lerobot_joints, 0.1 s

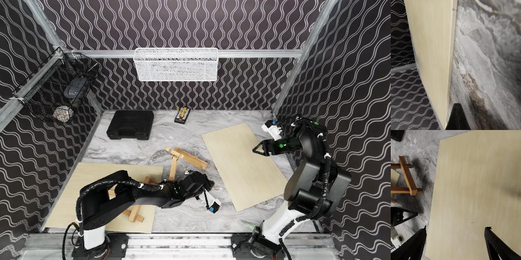R joints -26 104 87 -73 -40 -45, 352 -357 153, 30 58 -76, 40 -80 -45, 75. L joints -63 115 55 24 -4 88, 240 -139 32, 43 -69 -59, -29 51 -81, 0. Camera -56 -62 800, 63 0 -78, 0 -100 0
{"right_j1.pos": -26.2, "right_j2.pos": 104.1, "right_j3.pos": 87.0, "right_j4.pos": -72.7, "right_j5.pos": -40.2, "right_j6.pos": -45.5, "right_grip.pos": 79, "left_j1.pos": -63.0, "left_j2.pos": 114.9, "left_j3.pos": 55.4, "left_j4.pos": 23.7, "left_j5.pos": -3.7, "left_j6.pos": 88.2, "left_grip.pos": 0}

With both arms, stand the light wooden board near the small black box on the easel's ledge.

{"right_j1.pos": -32.1, "right_j2.pos": 104.2, "right_j3.pos": 78.6, "right_j4.pos": -53.5, "right_j5.pos": -34.2, "right_j6.pos": -49.0, "right_grip.pos": 80, "left_j1.pos": -63.0, "left_j2.pos": 115.1, "left_j3.pos": 56.3, "left_j4.pos": 25.0, "left_j5.pos": -2.6, "left_j6.pos": 88.4, "left_grip.pos": 0}
